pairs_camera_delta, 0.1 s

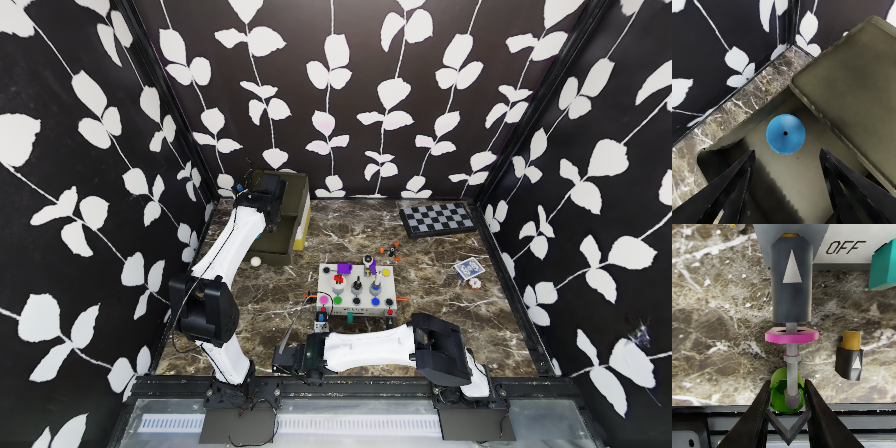R -42 373 786, -1 34 94, 100 3 0, 33. L -250 -1 841, -46 13 88, 72 -53 45, 70. Camera 886, 1 -63 -77

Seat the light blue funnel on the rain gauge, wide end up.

R: position x=+1 y=-1 z=+0 rotation rx=+0.1 ry=+0.4 rz=-0.1 grip=-11 | L: position x=+0 y=+0 z=+0 rotation rx=-0.1 ry=+0.0 rz=+0.0 grip=+1
